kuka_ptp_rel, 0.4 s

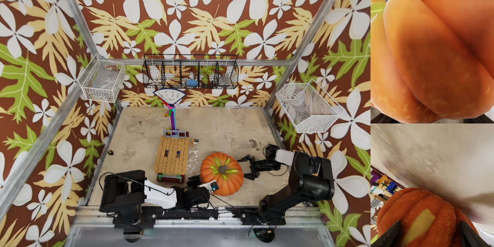R joints -17 92 38 -45 -51 37, 225 -237 56, 12 78 -61, -82 -27 -50, 74. L joints -81 92 31 14 -34 8, 145 -26 57, 63 -48 -61, -77 -39 -50, 74. Camera -118 66 881, 63 0 -78, 0 -100 0

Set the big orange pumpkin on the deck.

R: PTP_REL {A1 -0.01, A2 -2.90, A3 2.30, A4 -5.39, A5 0.01, A6 -0.10}
R: GRIP(75.4)
L: PTP_REL {A1 0.19, A2 -3.50, A3 1.87, A4 -5.24, A5 0.02, A6 0.19}
L: GRIP(75.1)
